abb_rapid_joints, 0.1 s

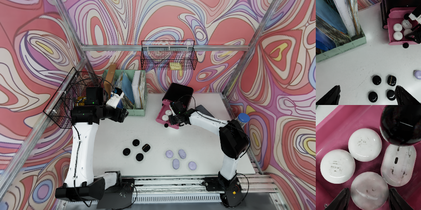R joints 36 108 78 -29 8 14, 395 -52 100, 51 19 -84, 33 -94 -1, 50. L joints 2 72 95 -74 19 22, 287 258 342, 60 -30 -74, -44 -90 0, 73. Camera -127 67 881, 64 -1 -77, -1 -100 0
T_ROB_R: MoveAbsJ [35.6,107.7,77.9,-28.8,8.1,13.5], vmax, fine, tool0;
T_ROB_R: g_MoveTo 50.2;
T_ROB_L: MoveAbsJ [2.1,72.0,94.9,-74.3,18.8,21.5], vmax, fine, tool0;
T_ROB_L: g_MoveTo 73.0;

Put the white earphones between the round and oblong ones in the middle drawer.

T_ROB_R: MoveAbsJ [36.1,108.2,77.6,-28.8,7.6,13.8], vmax, fine, tool0;
T_ROB_R: g_MoveTo 62.8;
T_ROB_L: MoveAbsJ [2.3,70.9,94.6,-74.2,19.7,22.0], vmax, fine, tool0;
T_ROB_L: g_MoveTo 73.6;
